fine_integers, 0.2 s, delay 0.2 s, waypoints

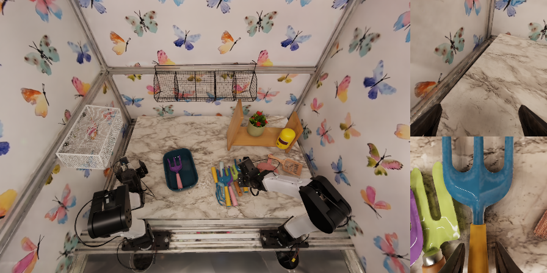R 277 -171 26, 44 2 -90, 4 -100 0, 35. L 325 425 101, 85 43 -30, 45 -89 2, 93. Camera -110 51 902, 62 -1 -79, -1 -100 0
27726,-17071,2604,-30445,-656,-7140,3539,32544,42534,10120,-22711,-5607,-16747,9320

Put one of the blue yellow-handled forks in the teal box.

27635,-17055,1955,-30581,-687,-6921,3582,32569,42456,10143,-22749,-5553,-16777,9320
